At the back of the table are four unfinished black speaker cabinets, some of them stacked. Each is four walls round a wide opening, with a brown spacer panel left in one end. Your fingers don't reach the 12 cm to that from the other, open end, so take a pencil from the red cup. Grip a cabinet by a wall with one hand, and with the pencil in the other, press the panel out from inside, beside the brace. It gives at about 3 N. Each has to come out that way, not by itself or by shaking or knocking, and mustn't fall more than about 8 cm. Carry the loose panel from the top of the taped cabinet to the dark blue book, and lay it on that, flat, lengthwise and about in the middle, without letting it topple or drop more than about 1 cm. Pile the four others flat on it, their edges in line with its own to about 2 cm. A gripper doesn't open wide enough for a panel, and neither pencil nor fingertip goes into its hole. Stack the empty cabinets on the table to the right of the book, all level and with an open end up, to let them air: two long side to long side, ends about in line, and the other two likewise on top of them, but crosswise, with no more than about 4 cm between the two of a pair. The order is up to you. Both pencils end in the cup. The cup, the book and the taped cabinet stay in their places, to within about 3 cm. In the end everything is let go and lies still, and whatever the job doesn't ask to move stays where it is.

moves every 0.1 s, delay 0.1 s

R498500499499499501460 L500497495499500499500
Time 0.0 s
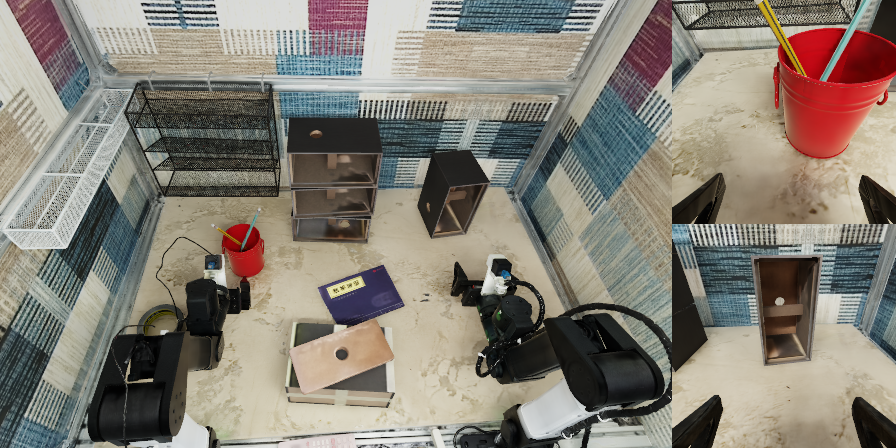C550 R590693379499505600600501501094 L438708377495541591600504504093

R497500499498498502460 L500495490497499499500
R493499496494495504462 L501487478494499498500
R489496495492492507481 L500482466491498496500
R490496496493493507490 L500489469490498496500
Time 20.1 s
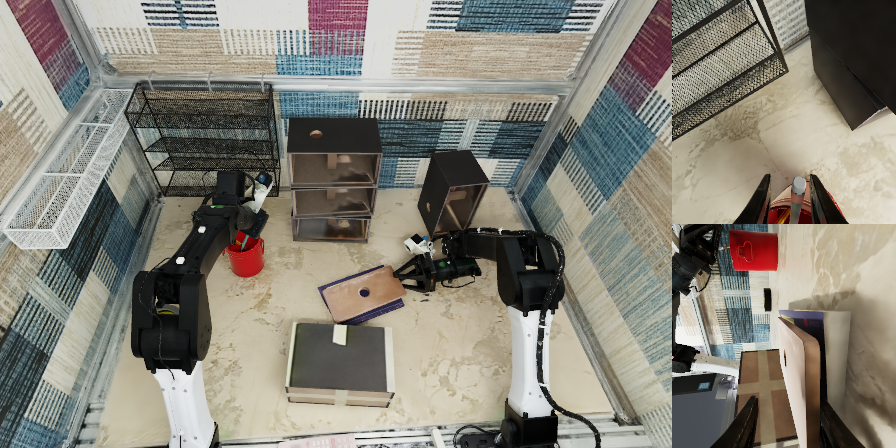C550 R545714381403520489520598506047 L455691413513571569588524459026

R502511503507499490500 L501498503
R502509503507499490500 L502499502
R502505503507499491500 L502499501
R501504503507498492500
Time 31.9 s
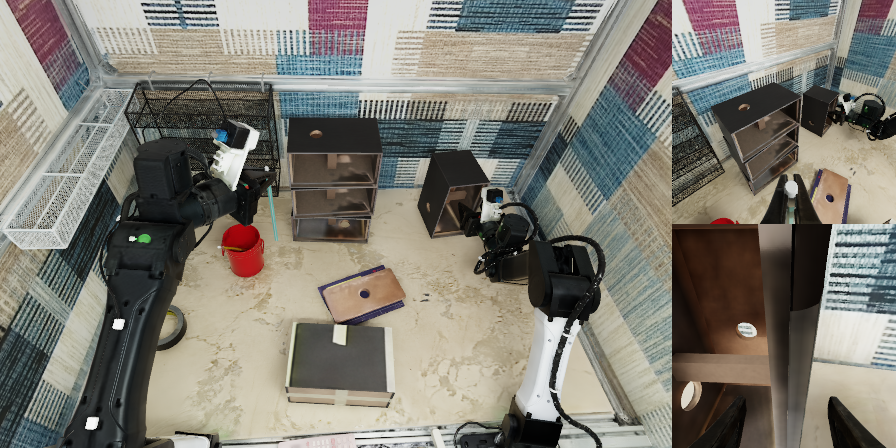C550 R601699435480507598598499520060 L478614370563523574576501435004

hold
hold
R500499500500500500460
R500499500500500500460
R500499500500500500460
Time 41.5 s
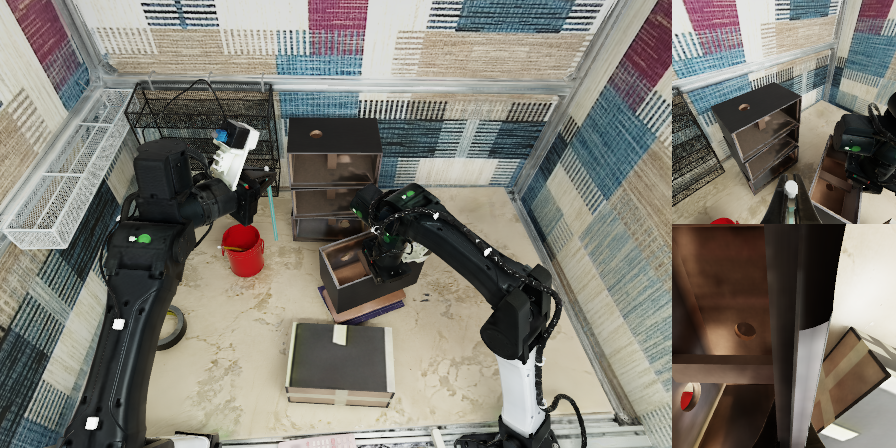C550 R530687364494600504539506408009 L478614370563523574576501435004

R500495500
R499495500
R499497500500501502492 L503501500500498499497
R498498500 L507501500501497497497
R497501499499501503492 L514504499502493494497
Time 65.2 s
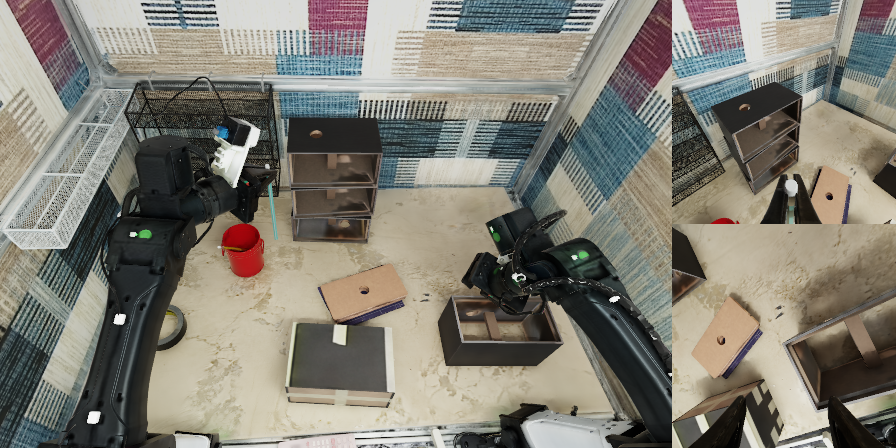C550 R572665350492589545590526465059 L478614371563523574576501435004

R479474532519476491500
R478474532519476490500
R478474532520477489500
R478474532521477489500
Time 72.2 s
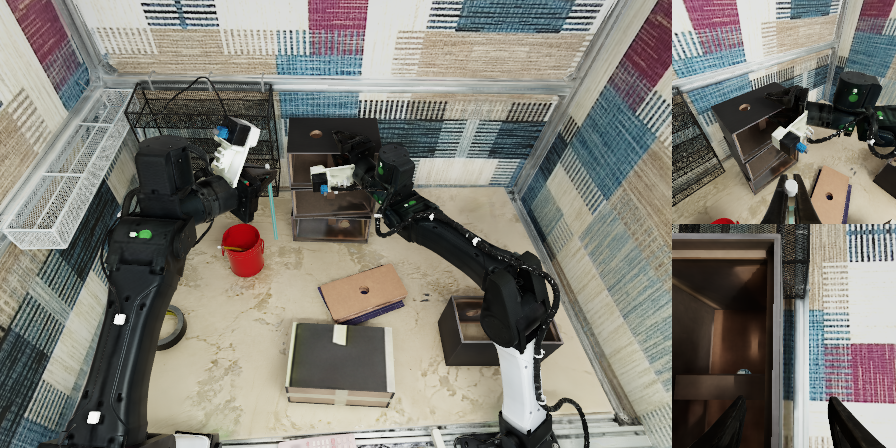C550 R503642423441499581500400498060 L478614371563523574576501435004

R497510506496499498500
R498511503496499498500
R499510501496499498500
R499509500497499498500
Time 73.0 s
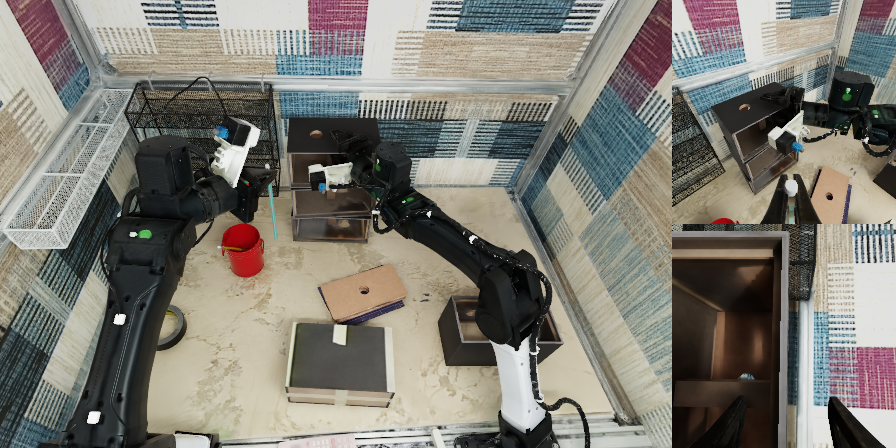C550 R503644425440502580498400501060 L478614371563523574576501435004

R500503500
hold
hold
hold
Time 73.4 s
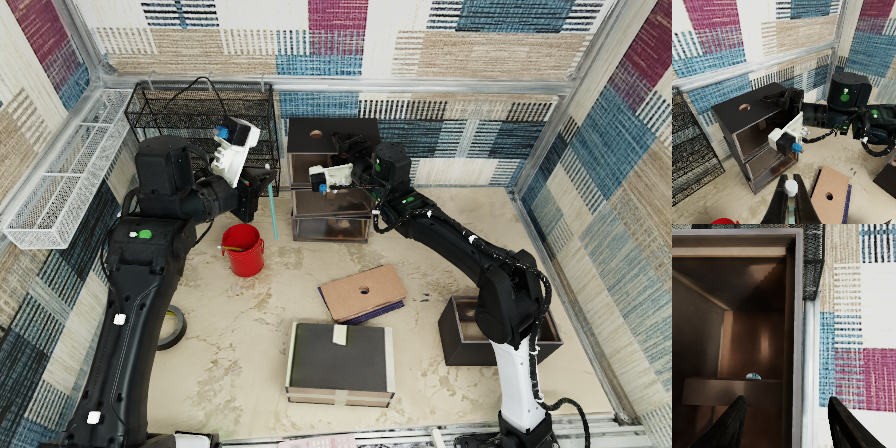C550 R503645425440503580497400502060 L478614371563523574576501435004

hold
R500499500501500500460
R500499500501500500460
R500499500501500500460
R500499500501500500479
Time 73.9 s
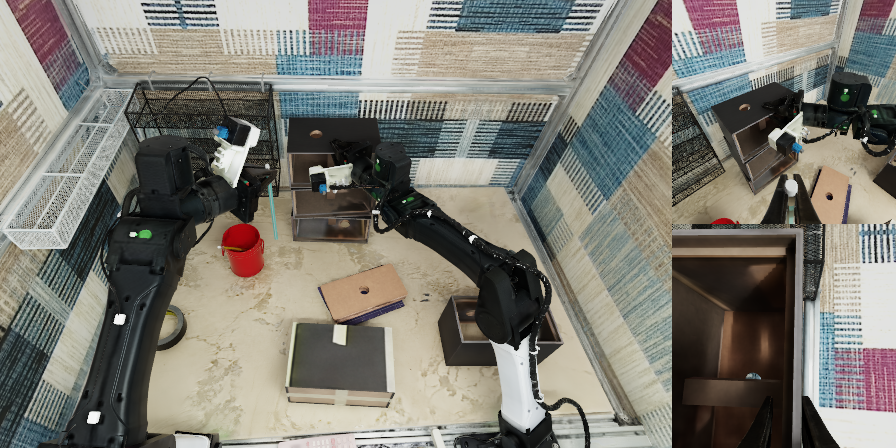C550 R503644425440503580498400501009 L478614371563523574576501435004

R500500500500500500492
R500500500500500500492
R500500500500500500492
R501496498
R502492496499500500492
R506480491497500499492
R510468486495500499492
R515454478493499498492
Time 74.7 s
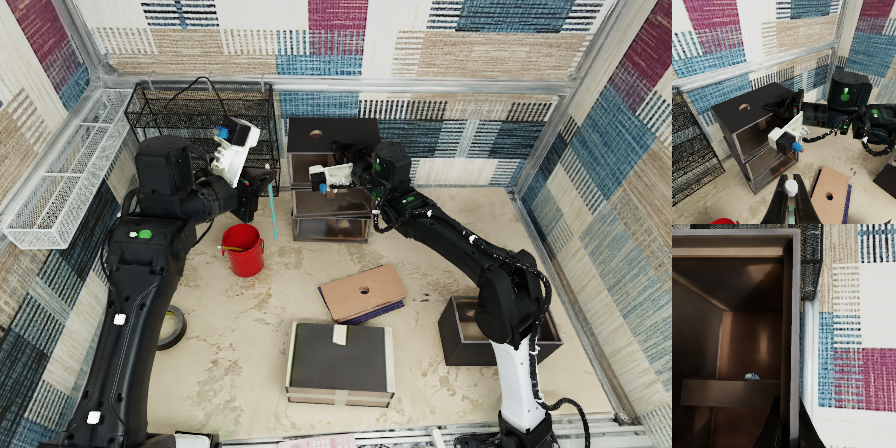C550 R503644425440505580497400504009 L478614371563523574576501435004

R519441469492498498492
R523441456491498498492
R521445457495498499492
R524446450496497500492
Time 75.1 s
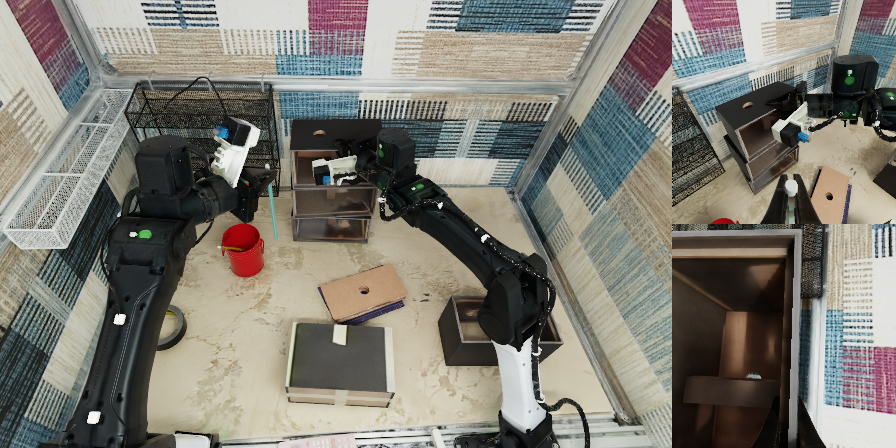C550 R506640420441519578493402518010 L478614371563523574576501435004

R520448451498497501492
R520453445497496502492
R520456438496496502492
R519460433495495501492
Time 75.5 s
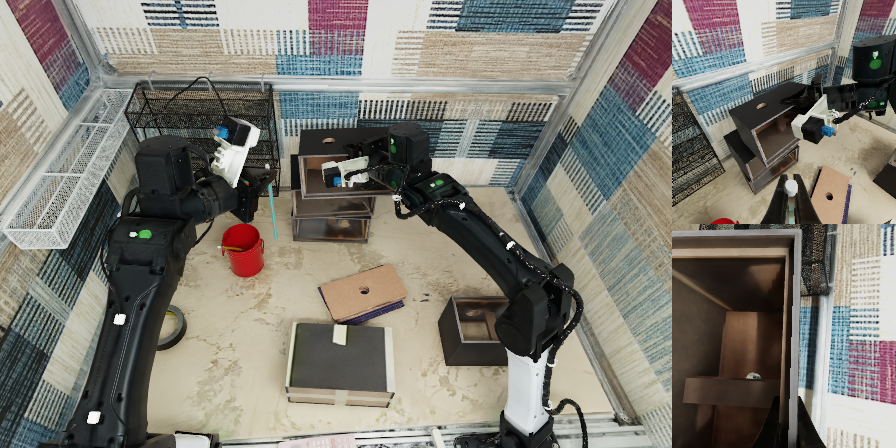C550 R512638411441528576491404528010 L478614371563523574576501435004

R514461442497495502492
R512468442495494502492
R512474442492494502492
R511477445492494501492
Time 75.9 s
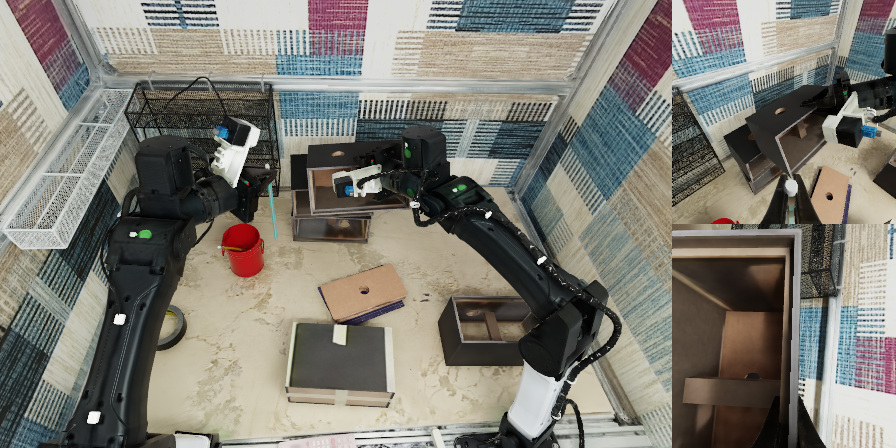C550 R516639399442539571487409539009 L478614371563523574576501435004

R510480447490493502492
R508451457497494510492
R500407480515496521492
R491383501528498527492
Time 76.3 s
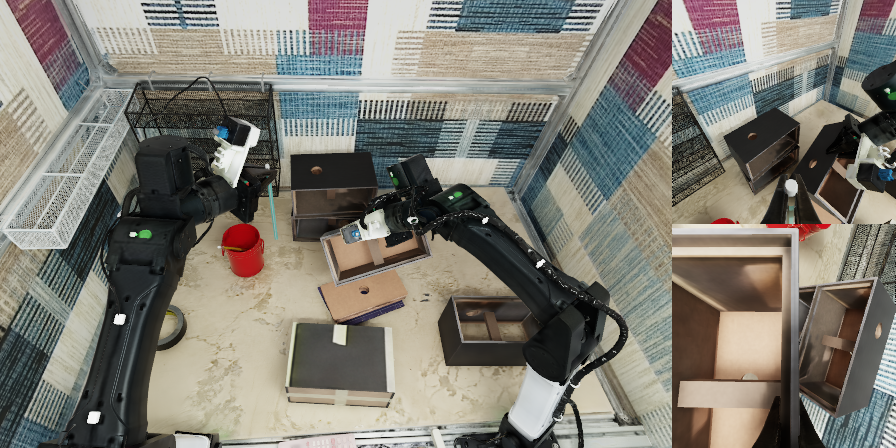C550 R523667380454579541465441573009 L478614371563523574576501435004

R487374511534499529492
R487374512535499529492
R488375511534499528492
R488376510534499528492
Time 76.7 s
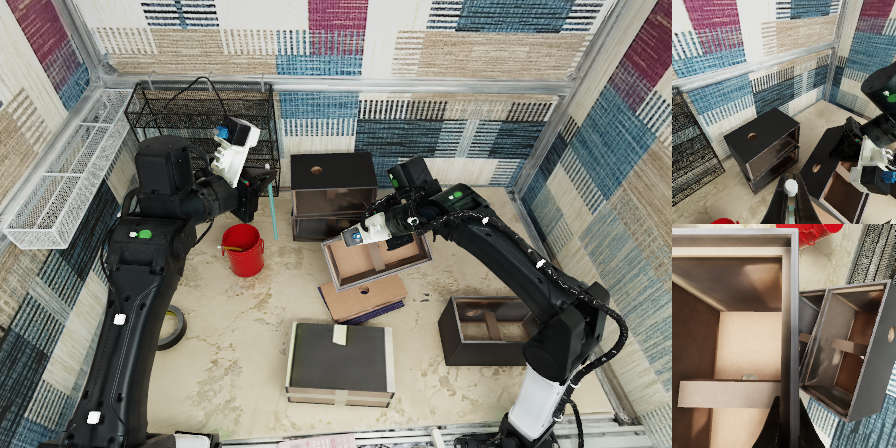C550 R522666380452577541466440573009 L478614371563523574576501435004

R489379509533499527492
R491388508532500525492
R493402507529500522492
R494421509525500518492
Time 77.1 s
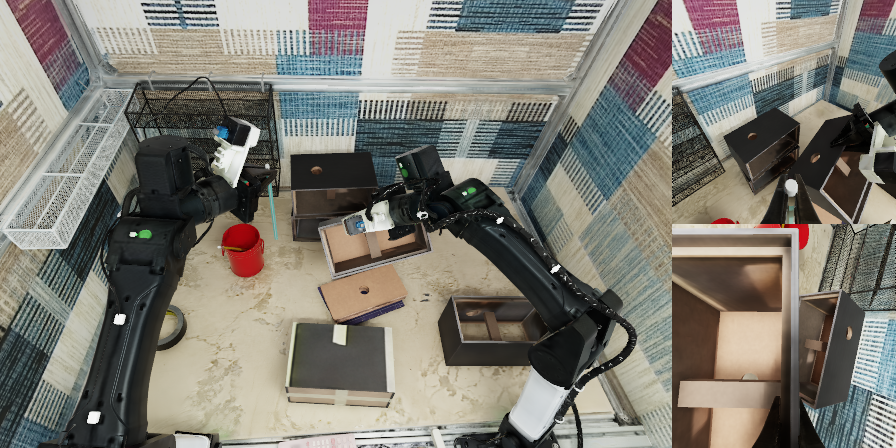C550 R521651380444566550474429565009 L478614371563523574576501435004

R494455511512499513492
R492487513500498508492
R491516513490496503492
R491539513482495499492
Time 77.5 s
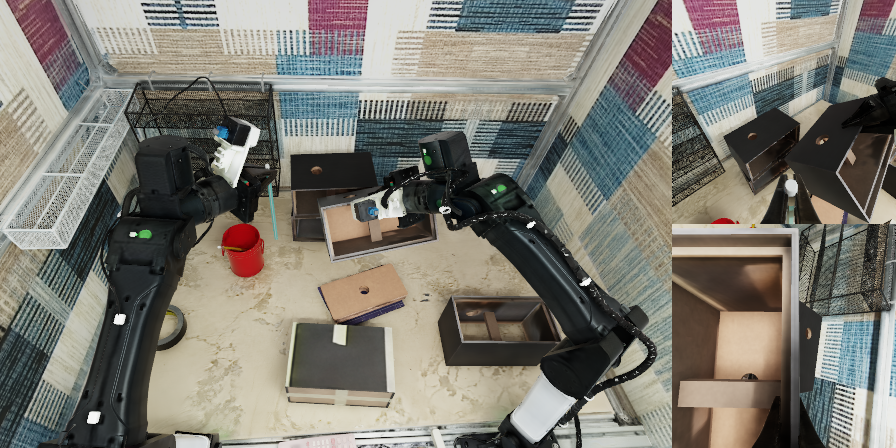C550 R523638378437558551480424562009 L478614371563523574576501435004

R488560514476494496492
R487572513472493495492
R487574509470493495492
R489571503470492495492
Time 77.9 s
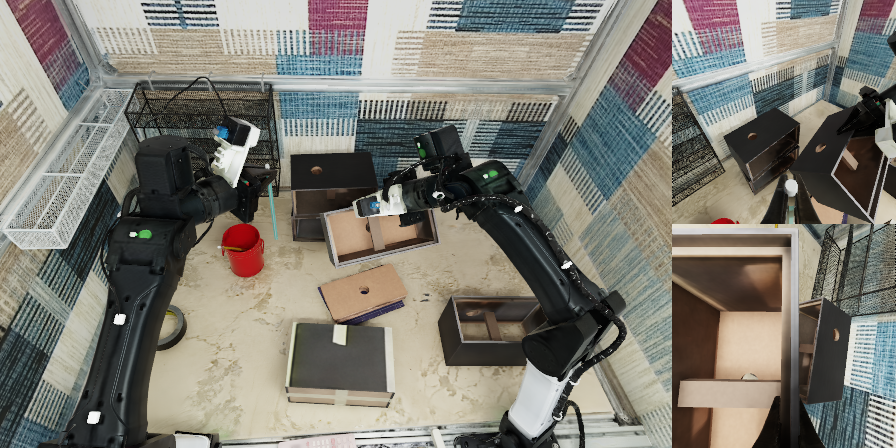C550 R523651381440572535474441576009 L478614371563523574576501435004

R489552499478493498492
R490547493478492499492
R490546489478492499492
R490549487476492499492
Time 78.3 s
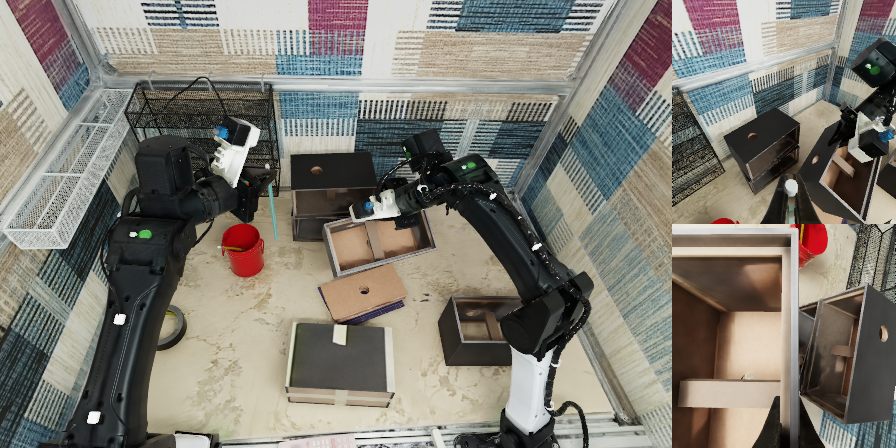C550 R523660383442578524471452583009 L478614371563523574576501435004

R490549487477492499492
R493551483475493498492
R495549481475493497492
R496546479476494497492
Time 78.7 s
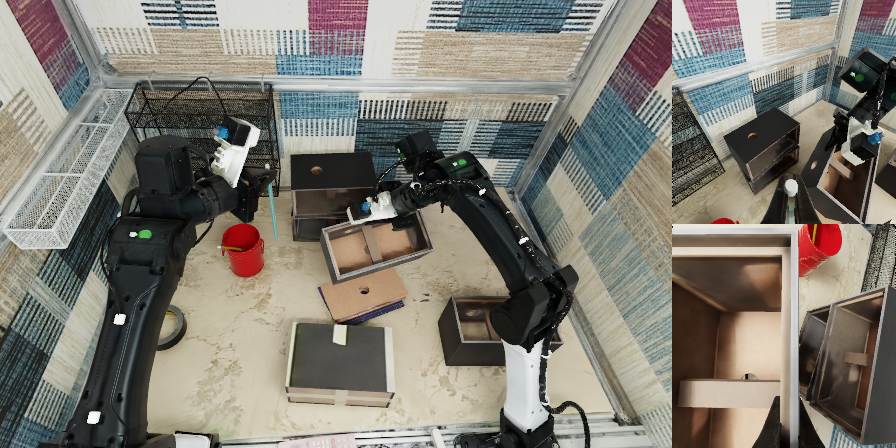C550 R523665384443580517468459585009 L478614371563523574576501435004

R496543478476494498492
R495543476476495498492
R495543476475495498492
R496544475474495498492
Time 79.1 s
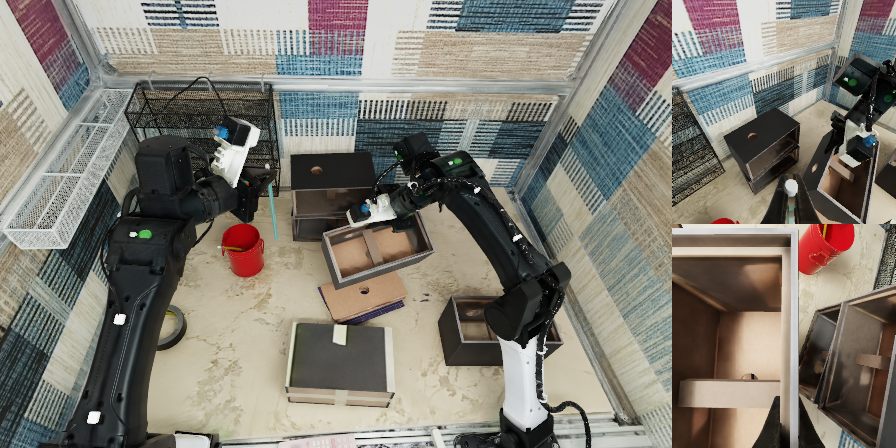C550 R523667383444582514466462586009 L478614371563523574576501435004

R496545475473495498492
R497543474474495498492
R497540474476496498492
R497537474477496499492
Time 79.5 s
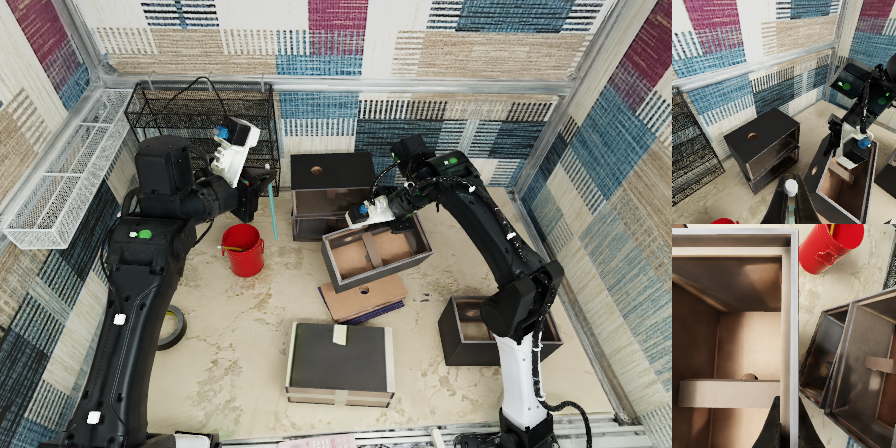C550 R522669383444582511465465587009 L478614371563523574576501435004

R497536474477496499492
R497535474477496499492
R497535474477496499492
R498534475478497499492
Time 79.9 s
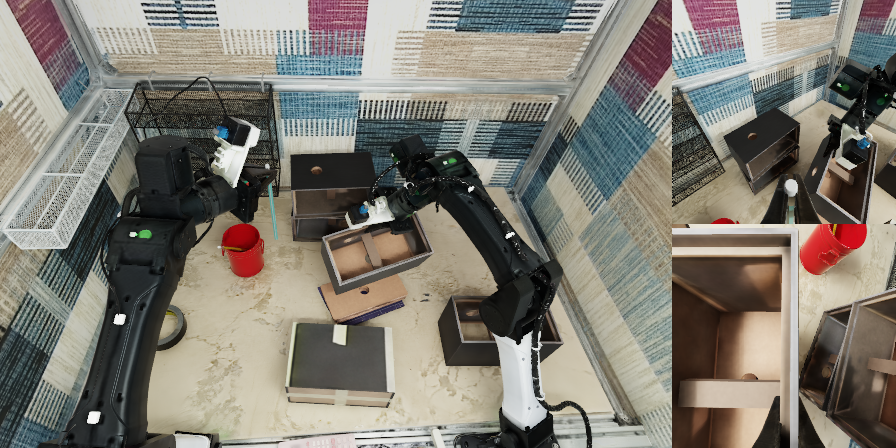C550 R522672383444583507464469588009 L478614371563523574576501435004

R500527476481498498492
R501517478485498499492
R502507481489499500492
R502501485492499500492
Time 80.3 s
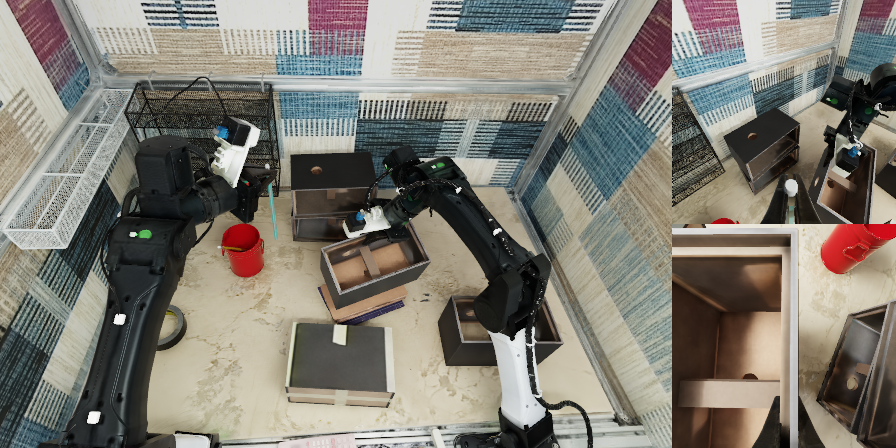C550 R522678380445584498463478590009 L478614371563523574576501435004

R502499488494500500492
R502498491496500499492
R502498494
R502498497
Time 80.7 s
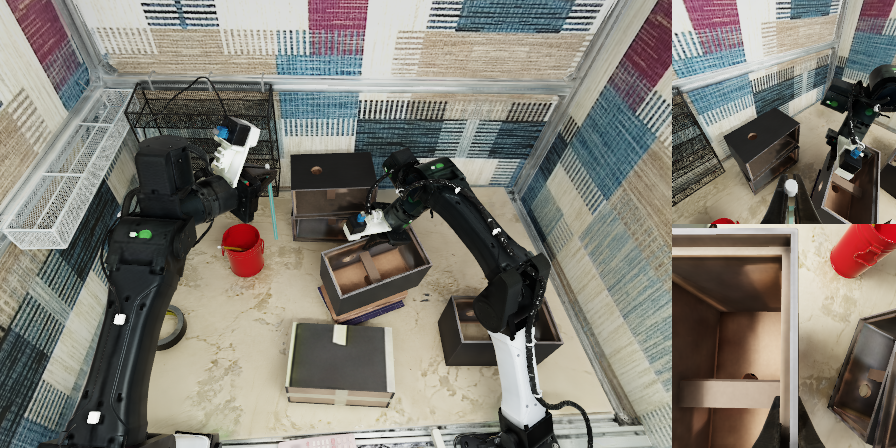C550 R522678378445583493462482591009 L478614371563523574576501435004

R501497499
R501497500
R500497500
R500497500
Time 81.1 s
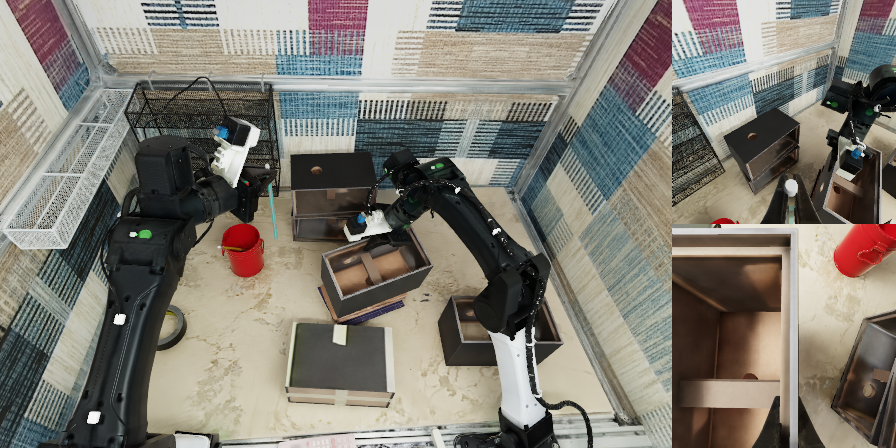C550 R522678377446584493462483591009 L478614371563523574576501435004

R500497501
R500497501
R500499501 L505501499
R499501502499501501492 L510502497501499501497
R499506503 L522504494502498501497
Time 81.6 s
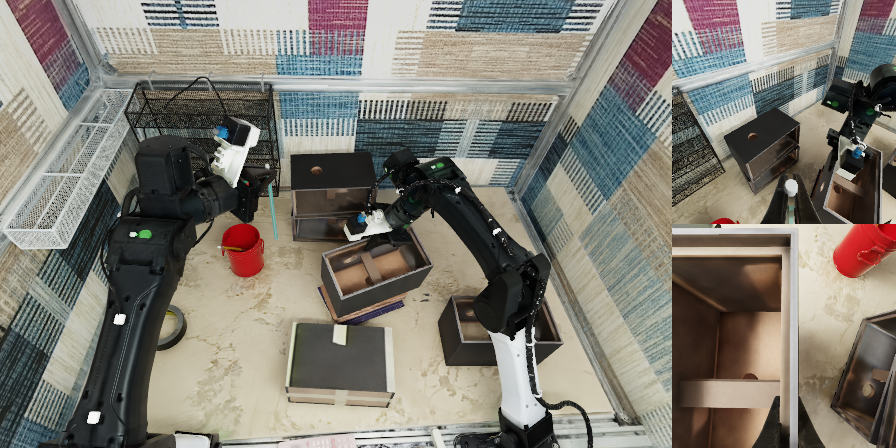C550 R522678377446584493462483591009 L479614371563524574576501435004

R497510504497501501492 L533505491503497501497
R496510503497500501492 L524502493503496500497
R495514504496500501492 L521499496504493500497
R495518506495500501492 L522500498504492500497
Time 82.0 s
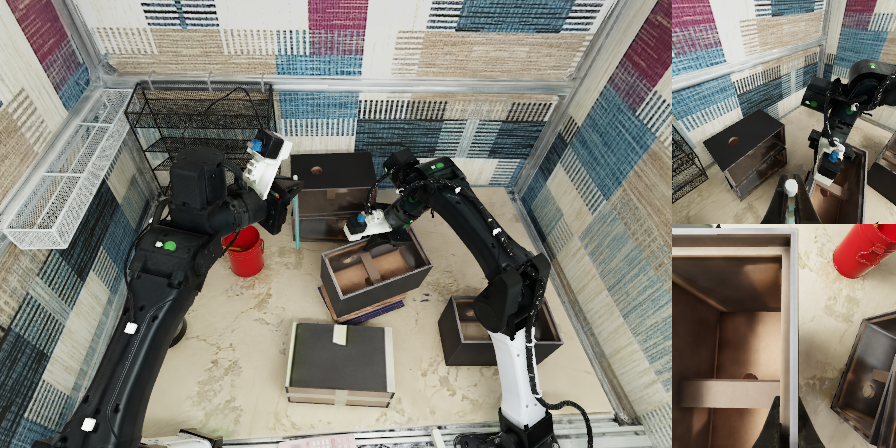C550 R522678377445583492462483591009 L490616367565523573574503433004

R495521507494500501492 L530503496504492500497
R495522507494501501492 L535504494504492500497
R495521506494501502492 L532503495505490500497
R494520505494500502492 L530501496505489500497
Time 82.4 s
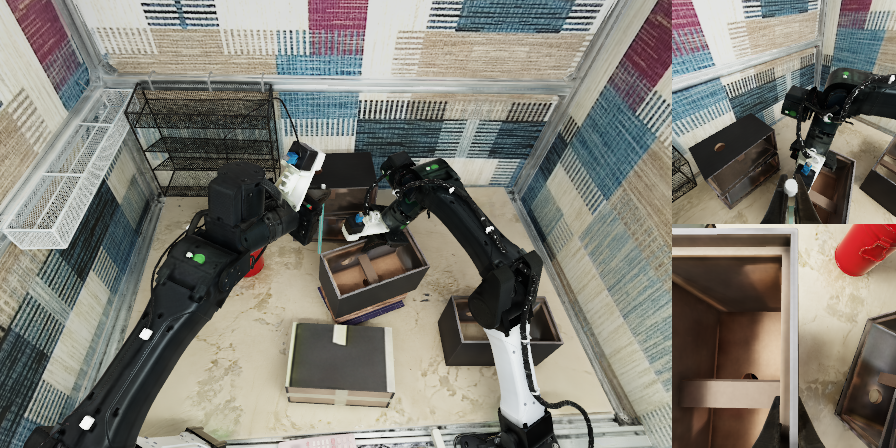C550 R521682379445583490463486592009 L505618363564522574575506434004

R495516502494500502492 L530503498505489500497
R495514500494500501492 L531506501505489500497
R496511499495500501492 L529513505503490500497
R497507499496500501492 L522528510501490502497
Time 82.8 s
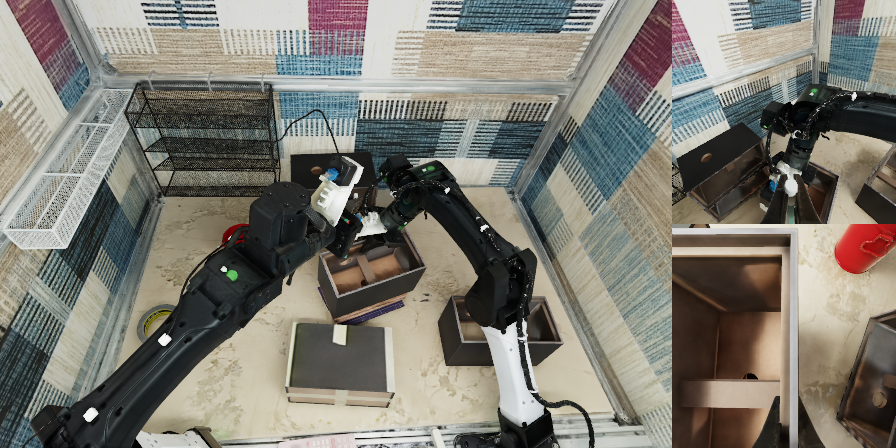C550 R520685381444582489463487592009 L517618359561518577577510437004

R497506498496500501492 L515537514499491502497
R497506498496500501492 L509535513499492501497
R498507497496500501492 L506536514499494501497
R499506498497500500492 L505537513499496500497
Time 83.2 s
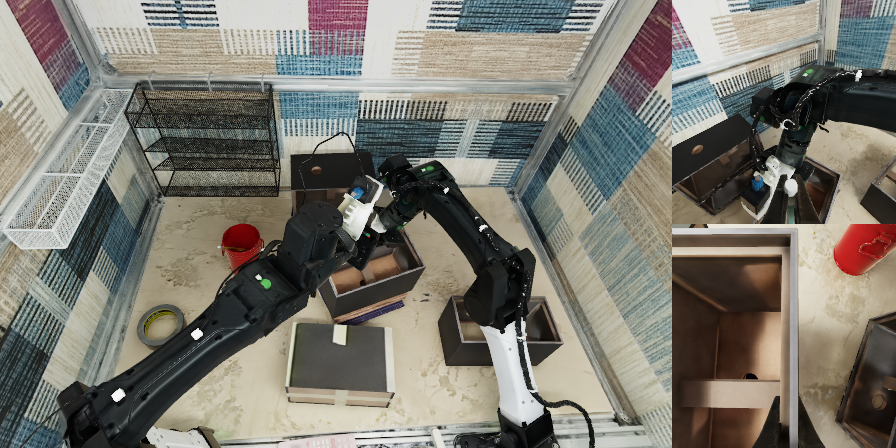C550 R520685381443581488463488592009 L521630361556522580580511441004

R500504498 L504541514498497500497
R500503498 L504544514498497501497
R500502498 L505545514498498501497
R500502498 L504544514498498501497
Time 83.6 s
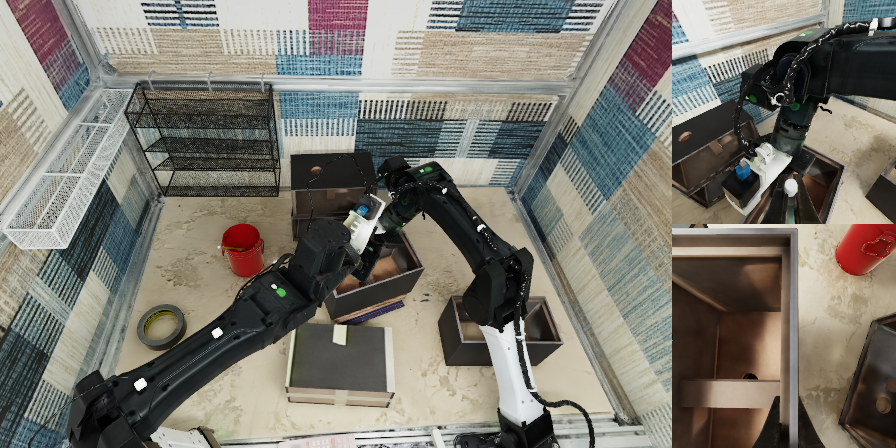C550 R520686381443581487463488592009 L523645364555526579580512441004

R501502498 L503544515498498500497
R501502499 L503543515498498500497
R501502499 L502536513
R501502498 L503532511499499499497
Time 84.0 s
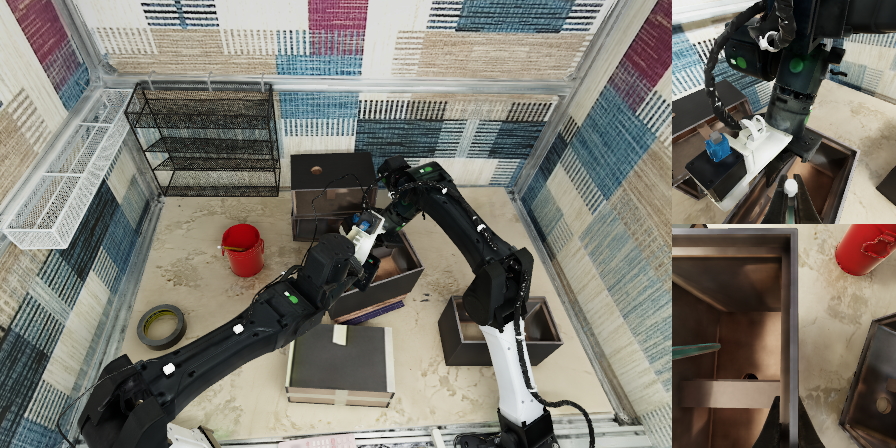C550 R520686381443581487463488592009 L524658367553530580581512442004

R501502498 L502527509499499499497
R501502498 L502521508
L501517507
L501515506
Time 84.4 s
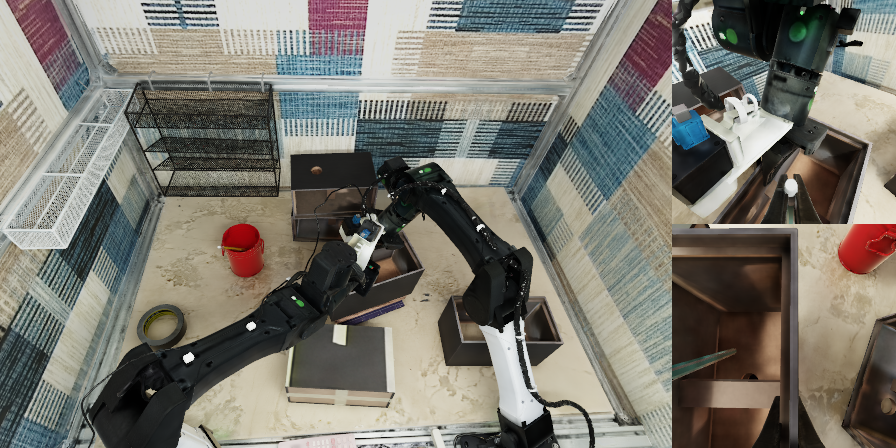C550 R520687380444581486463490592009 L525664368552530580581512442004

R500497500 L499517504498499501497
R499497500 L498520503496499502497
R499497500 L498519502496499502497
R499496500 L497521501495499503497
